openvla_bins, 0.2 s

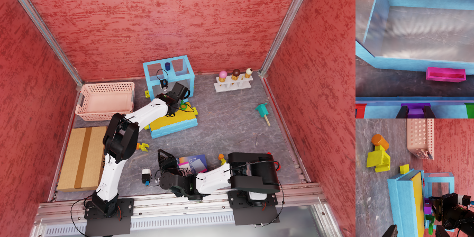R -74 156 818, -48 -58 66, -3 -73 -68, 35. L -59 -90 996, -20 -20 96, 95 -27 14, 14. Camera 887, -2 -53 -85

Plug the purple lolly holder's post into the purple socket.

128 128 128 128 128 128 102 128 130 131 128 128 128 0
